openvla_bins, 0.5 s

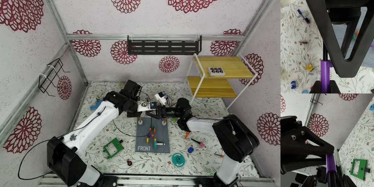R 43 106 713, -100 2 -1, 0 29 96, 42. L -1 87 714, 38 26 89, 0 96 -28, 11. Camera 833, -1 -65 -76

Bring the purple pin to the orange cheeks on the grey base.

128 128 128 128 128 128 114 128 128 128 128 128 128 0
